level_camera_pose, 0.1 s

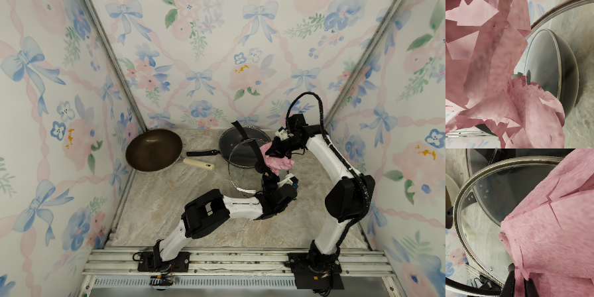R 221 677 524, -55 81 22, 80 58 -14, 8. L 205 706 451, -5 12 99, 10 99 -12, 6. Camera 882, 1 77 63, 100 -1 0
R555669381445581522580558486008 L551677363495512599510599488006

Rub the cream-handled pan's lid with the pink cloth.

R554670382447582523581557484000 L552677362496513599509599488000
